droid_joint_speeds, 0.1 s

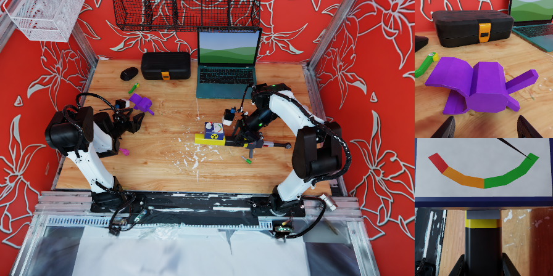R joints 15 95 71 -76 -41 -76, 218 -134 134, -30 61 -73, 94 6 -34, 33. L joints 14 111 23 67 38 9, 389 291 43, 86 -42 -29, -42 -90 7, 64. Camera -154 -33 869, 46 0 -89, 2 -100 1

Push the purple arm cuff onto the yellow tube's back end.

[0.00, 0.00, 0.00, 0.00, 0.00, 0.00, 0.78, -0.04, 0.15, 0.10, 0.05, 0.01, 0.02, 0.34]
